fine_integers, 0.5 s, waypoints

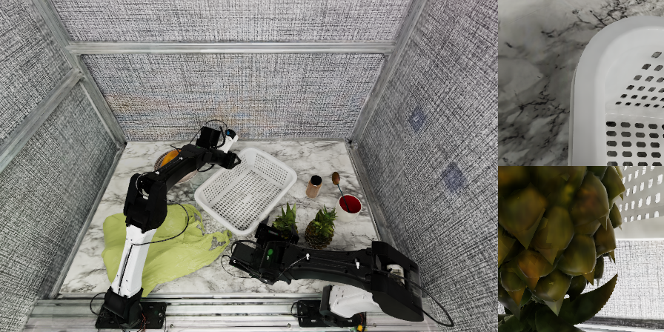R 223 -154 160, 90 -28 -34, 34 93 12, 75. L 549 2 98, 45 -57 -69, -62 -76 22, 44. Camera -125 -58 868, 64 0 -77, -1 -100 0
22259,-15416,15990,4138,18715,-1206,7474,54911,240,9800,24236,-7372,8957,4392

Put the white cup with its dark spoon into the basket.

18961,-15950,17149,6431,18146,245,7485,53788,7900,16565,25982,-7086,8752,4456
